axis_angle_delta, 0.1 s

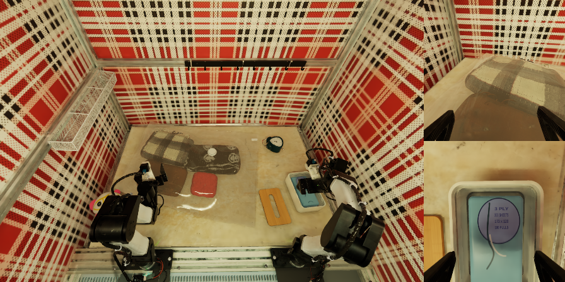R 281 -419 89, 38 4 -93, 10 -99 0, 89. L 364 331 124, 98 17 -11, 18 -98 6, 92. Camera -107 53 912, 63 -2 -78, -1 -100 1

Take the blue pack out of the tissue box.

right position: 0.0 0.0 -0.6; rotation: -0.52 0.75 -0.40 0.1; gripper: 8.9
left position: 0.0 0.0 0.0
